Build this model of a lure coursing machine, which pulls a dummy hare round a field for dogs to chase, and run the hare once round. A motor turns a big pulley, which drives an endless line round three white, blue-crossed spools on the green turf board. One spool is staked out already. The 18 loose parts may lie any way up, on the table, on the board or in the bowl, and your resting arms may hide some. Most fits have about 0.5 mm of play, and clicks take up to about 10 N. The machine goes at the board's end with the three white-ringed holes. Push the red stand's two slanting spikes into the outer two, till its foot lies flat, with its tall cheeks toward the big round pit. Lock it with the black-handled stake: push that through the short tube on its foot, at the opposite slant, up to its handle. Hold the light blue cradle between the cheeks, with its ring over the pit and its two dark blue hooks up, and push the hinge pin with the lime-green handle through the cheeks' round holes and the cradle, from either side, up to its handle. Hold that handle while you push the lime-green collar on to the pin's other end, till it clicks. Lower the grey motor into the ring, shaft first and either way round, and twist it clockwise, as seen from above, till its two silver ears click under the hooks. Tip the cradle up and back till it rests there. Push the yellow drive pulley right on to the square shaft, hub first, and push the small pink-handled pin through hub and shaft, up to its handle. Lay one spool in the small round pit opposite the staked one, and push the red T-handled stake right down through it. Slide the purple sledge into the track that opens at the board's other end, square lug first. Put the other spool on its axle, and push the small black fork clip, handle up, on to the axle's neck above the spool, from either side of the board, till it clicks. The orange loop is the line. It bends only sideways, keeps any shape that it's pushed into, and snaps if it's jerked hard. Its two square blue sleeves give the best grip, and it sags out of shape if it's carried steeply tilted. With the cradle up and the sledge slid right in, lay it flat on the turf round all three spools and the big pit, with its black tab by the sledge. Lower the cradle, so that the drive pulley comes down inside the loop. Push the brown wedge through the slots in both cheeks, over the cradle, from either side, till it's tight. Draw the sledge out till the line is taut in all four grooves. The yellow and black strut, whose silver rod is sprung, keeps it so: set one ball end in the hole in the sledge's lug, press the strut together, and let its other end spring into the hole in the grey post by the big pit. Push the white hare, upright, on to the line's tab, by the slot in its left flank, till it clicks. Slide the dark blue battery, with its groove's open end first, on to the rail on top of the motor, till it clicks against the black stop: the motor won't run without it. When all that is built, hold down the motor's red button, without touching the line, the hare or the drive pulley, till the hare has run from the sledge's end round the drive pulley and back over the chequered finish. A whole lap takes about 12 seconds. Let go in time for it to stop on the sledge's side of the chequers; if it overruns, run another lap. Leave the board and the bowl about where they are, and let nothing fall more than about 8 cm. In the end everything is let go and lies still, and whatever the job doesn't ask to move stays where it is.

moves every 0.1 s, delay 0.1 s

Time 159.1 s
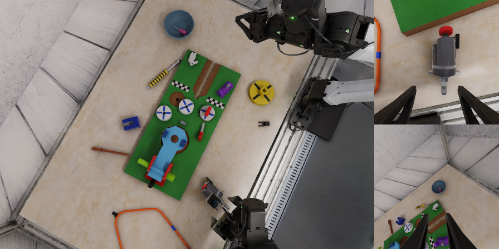C583 R539645342437554556578541548032 L532699203469593521569507572076

R497478503502497508500 L494485525516498504500
R498478504502497508500 L494484524515498504500
R498477505502498508500 L494484523515498504500
R498477504502498508500 L494484523515498504500
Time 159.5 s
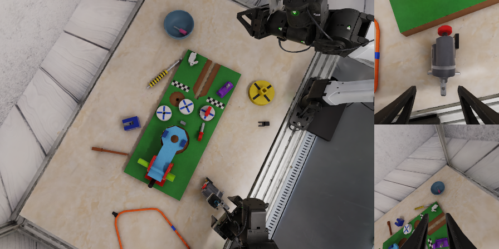C583 R540644345437553557578541547032 L532699204468592522569506572076

R497478502503497508500 L495486521514499503500
R496480500502497507500 L497489517511499502500
R496481498502497507500 L498493513507500501500
R496482498502497507500 L499497508504500501500
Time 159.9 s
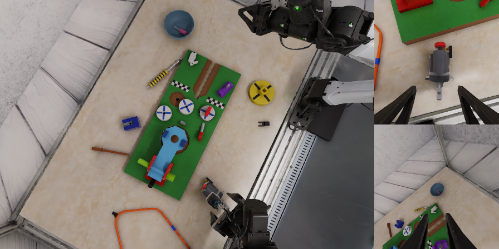C583 R541643346437553557578541547032 L531696208465589531568501574076

R496482498502497507500 L500498504
R496482498502497507500
R496484498502497506500
R497487498501498505500
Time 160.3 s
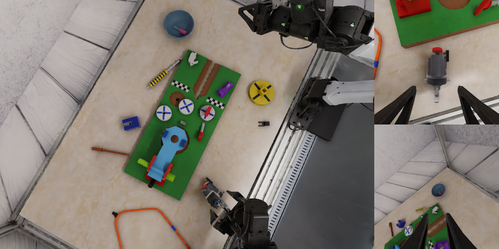C583 R540641346435550557576543548032 L530695210465587534568499574076

R498493499501499503500
hold
hold
R500503500
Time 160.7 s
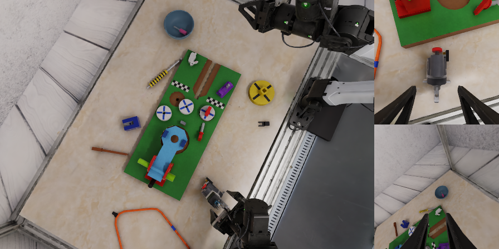C583 R540638346432547557573546550032 L530695210465587534568499574076

R501503500
R500503500
R501503500
R500503500
R501503500
R500503500
R500503500
R501503500
R501503500
R501503500
R501503500
R501503500
R501503500
hold
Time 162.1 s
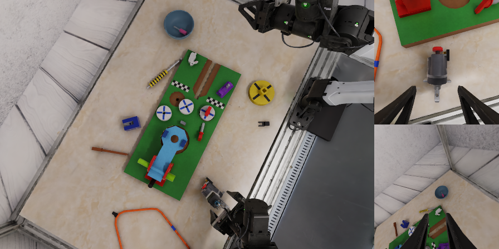C583 R540638346432547557574546550032 L530696209465587533568499574076

hold
hold
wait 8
L496507509502501501500
L492512516504501501500
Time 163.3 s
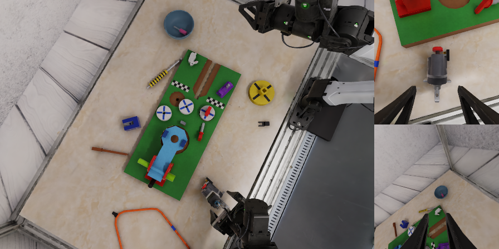C583 R540639346433547557574545550032 L530696209465587533568499574076

L491514517504502501500
L490515515503502501500
L492513513502502501500
L492512512
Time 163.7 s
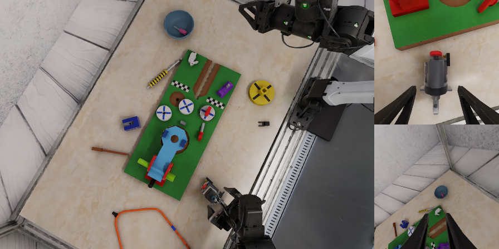C583 R540639346433547557574545550032 L528700212464587534568499573076

L493511510
L494509508
L495508506501501501500
L495509505
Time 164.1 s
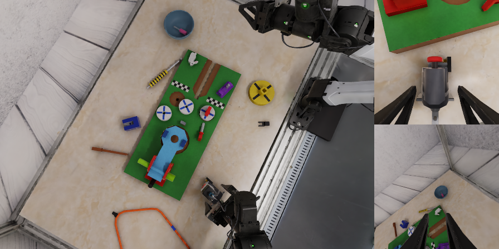C583 R540639346433547557574545550032 L527704214464587535568499573076

L495510503499500500500
L494510502
L496507502
L497504502
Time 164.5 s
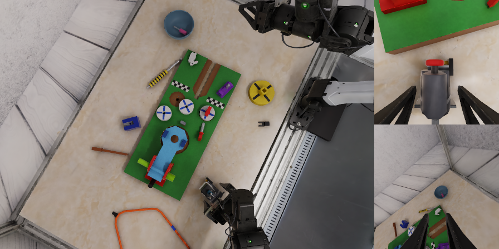C583 R540639346433547557574545550032 L526706214464587534568500573076

L498503501
L498503501
L498503500
L498503500
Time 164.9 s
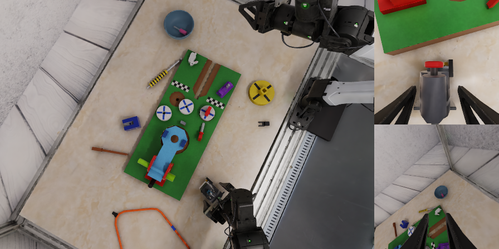C583 R540639346433547557574545550032 L526706215464587534568499573076

L499503500
hold
hold
hold
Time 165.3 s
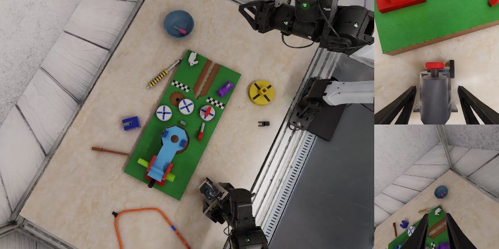C583 R540639346433547557574545550032 L525707215464587534568500573076

hold
L500500499500500500460
L499500499500500500460
L500500498499500500460
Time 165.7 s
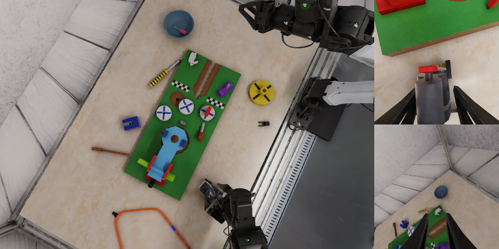C583 R540639346433547557574545550032 L525707215464587535569499573060

L500501498499500500460
L500500498499500500460
hold
hold
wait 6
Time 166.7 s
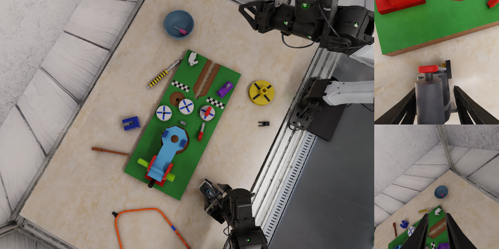C583 R540639346433547557574545550032 L525707215464587535569499573061

L500502494497499500517
L500504490495498500517
L504493487496498500515
L508479489
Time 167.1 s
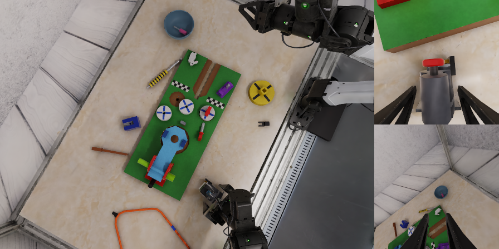C583 R540639346433547557574545550032 L526708212465588531569502573076

L511465495504499501500
L513457501507500502500
L508469503505499502500
L503484501503498501500
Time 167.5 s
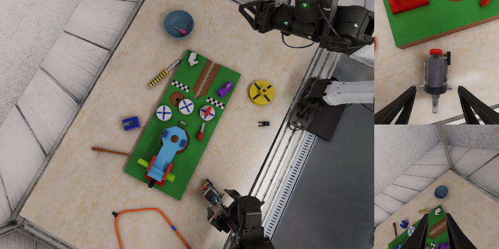C583 R540639346433547557574545550032 L529699210465588534570500572076

L499494500501497501500
L499495504502497501500
L499495506503498501500
L499493508504498501500
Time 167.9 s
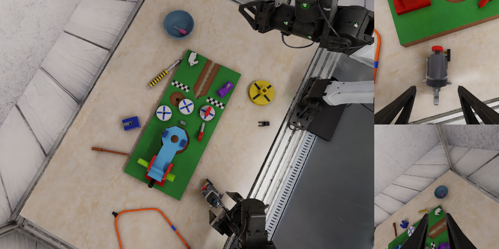C583 R540639346433547557574545550032 L530698208465588532569501572076

L499492509505499501500
L500494509504499501500
L500496507503500501500
L500497505
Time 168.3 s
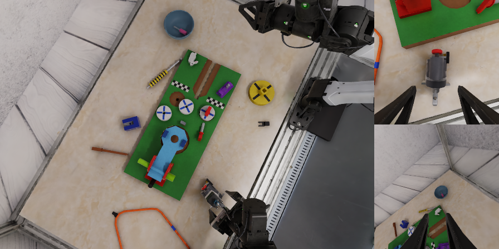C583 R540639346433547557574545550032 L530696209464587533568500573076

L500498503
hold
hold
hold
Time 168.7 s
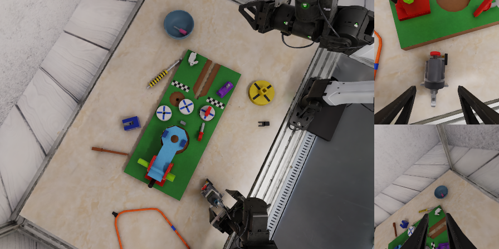C583 R540639346433547557574545550032 L530696210463587534568500573076

hold
hold
R497500496502494497500 L502493500
R495500492504490495500 L504488500501501500500
R494500491505488495500 L504487499
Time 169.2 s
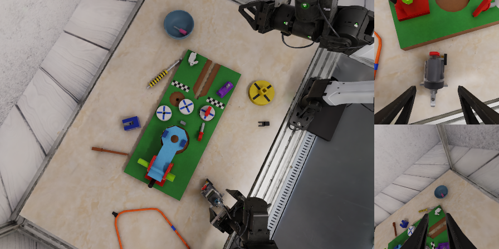C583 R540639346433547557574545550032 L530696211463587534568500573076

R493499491506488496500 L500497495
R494498492506489496500 L497506493
R494498493505490497500 L496512493496499500500
R495498493505491497500 L496514493496499500500
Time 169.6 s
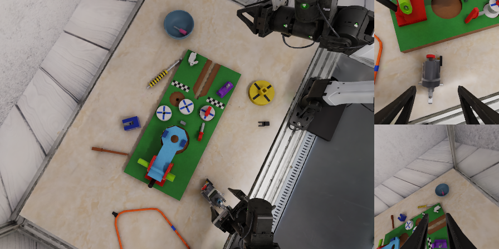C583 R538639343429549551570539560032 L531692212464585538569497572076

R496498494504492498500 L495516493496499500500
R495498493505490497500 L496514493496499500500
R494498491506488497500 L497511493497500500500
R495498492505490497500 L498509494497501500500
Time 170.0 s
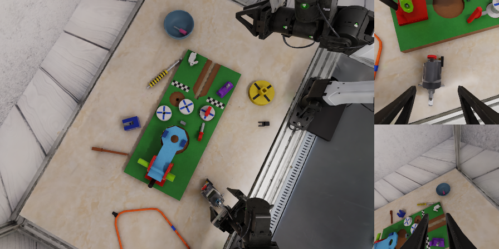C583 R538640342427549548567535566032 L530693212463585537568498573076

R497498495504493498500 L498509493497501500500
R498498497503496499500 L498509493497500500500
R498498498502497500500 L499509493497500499500
R499497498 L499508494497500499500
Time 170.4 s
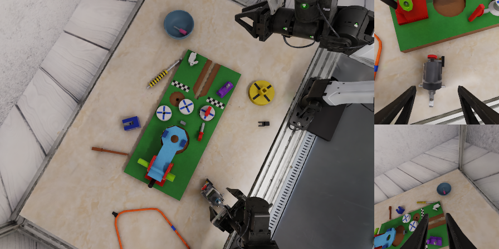C583 R537640341426549546564531570032 L530694212463586536568499573076

R499497498 L500504496
R499498498 L501503498
R499498499 L502502499
hold
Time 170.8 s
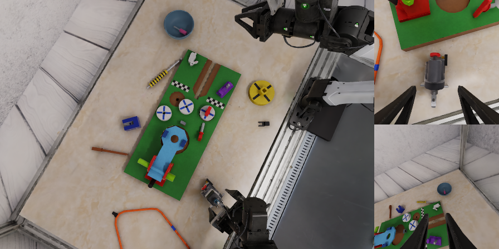C583 R537639341425549545563531571032 L529696211463586534568500573076

hold
hold
hold
L496507505501502500500
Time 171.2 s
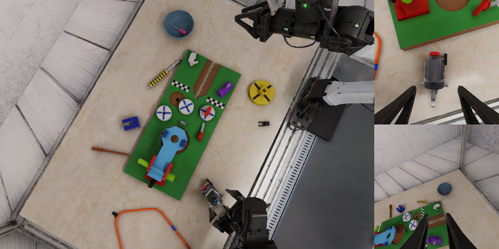C583 R537639340425549545563531572032 L530696211464587534569500573076

L493514509502504501500
L493513510503505501500
L494511511503505501500
L495509512503504501500
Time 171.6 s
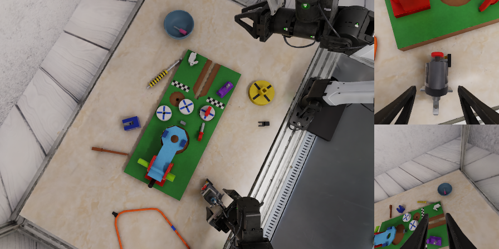C583 R537639340425548545563531572032 L528700211464587534570500572076

L495509510503503500500
L495508509502502500500
L496505508
L497505508
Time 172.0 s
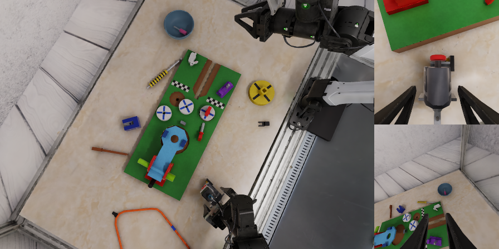C583 R537639341425548545563531572032 L526704212465587534571500571076

L497505506
L497507505501500500500
L497506505
L498503505
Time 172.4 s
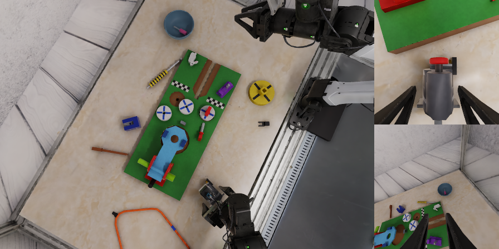C583 R537639341425548545563531572032 L525707212465587534571500570076

L499500505
L499498505
L500498504
L500499503
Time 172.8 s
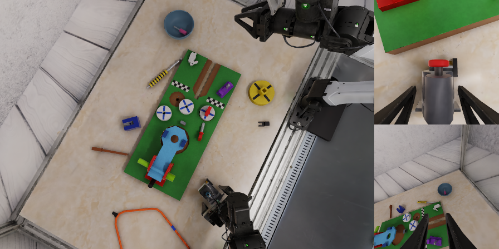C583 R537639341425548545563531572032 L525707213466587535571500570076

L500499503
L500499502
hold
hold
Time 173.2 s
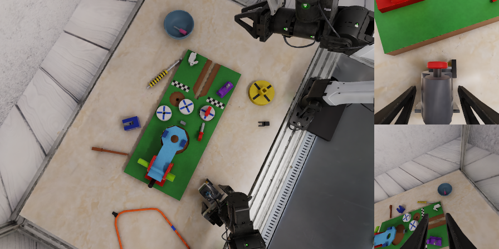C583 R537639341425548545563531572032 L525707213465587535571500570076

L500499501500500500460
L500499501500500500460
L500499501500500500460
L500499501500500500460
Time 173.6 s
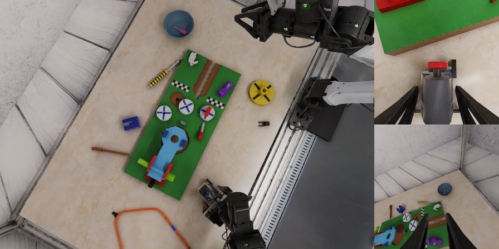C583 R537639341425548545563531572032 L525707213465587535571500570067

L500499501500500500460
hold
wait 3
L501502496497500500514
L501504491495499500510
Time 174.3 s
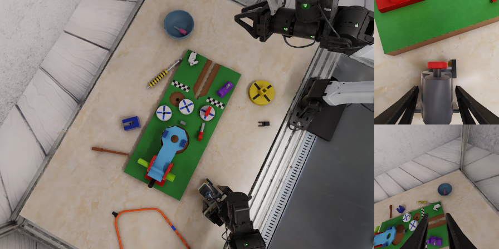C583 R537639341425548545563531572032 L525707213465587535571500570067

L505492486496499500509
L508479484498498500500
L511466488501499501500
L511461491503499501500
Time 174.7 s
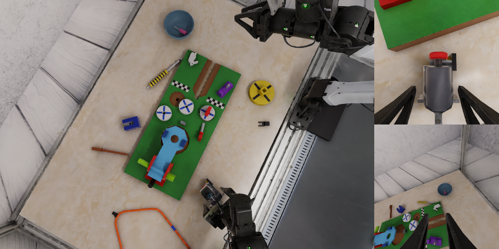C583 R537639341425548545563531572032 L527704211467588534572500570076

L506477489
L501491487497497501500
L498502487496497501500
L498501491497497502500
